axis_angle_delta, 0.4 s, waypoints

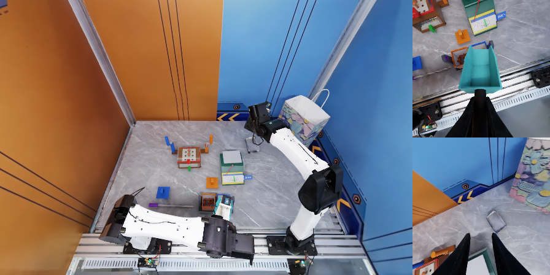R 483 -180 262, 76 -12 -64, -34 -91 -23, 35. L 45 7 182, 49 -12 -86, -30 -95 -3, 18. Camera -124 54 879, 64 1 -76, 1 -100 0

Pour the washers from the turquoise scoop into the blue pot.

right position: 0.0 0.0 0.0; rotation: -0.11 0.04 -0.99 0.1; gripper: 3.6
left position: 12.9 -4.2 -0.1; rotation: -0.18 -0.74 0.64 19.4; gripper: 0.0
